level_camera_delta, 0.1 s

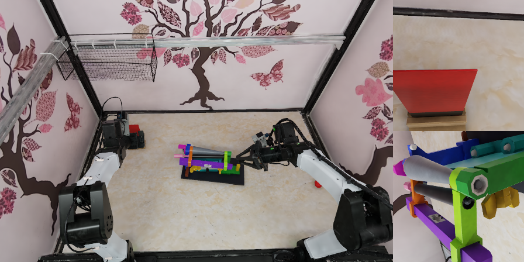R 166 709 449, -84 51 16, 48 85 -21, 20. L -280 732 583, 4 58 81, 100 -7 0, 88. Camera 894, 0 77 64, 100 0 0

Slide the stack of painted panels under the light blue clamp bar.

R500500500500500500499 L482490519508493508501
